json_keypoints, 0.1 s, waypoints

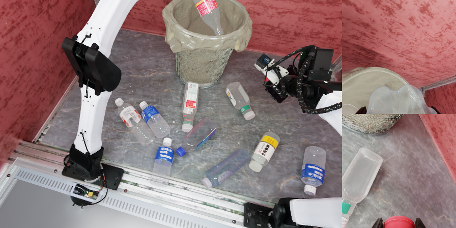R 401 -209 177, 69 26 -67, 69 -51 51, 29. L 572 118 399, 83 -44 -33, -11 -72 68, 58. Camera -120 2 701, 51 13 -85, 25 -97 0
{"right": {"points": [317.4, -240.6, 257.5, 383.7, -196.6, 164.4, 417.3, -221.2, 189.4]}, "left": {"points": [472.2, 171.4, 438.9, 567.8, 90.2, 425.2, 576.4, 146.4, 372.4]}}

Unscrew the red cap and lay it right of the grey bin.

{"right": {"points": [344.9, -250.6, 248.0, 391.8, -218.2, 140.9, 419.2, -238.3, 152.9]}, "left": {"points": [478.5, 153.9, 429.6, 571.8, 78.5, 403.6, 582.4, 119.4, 374.0]}}
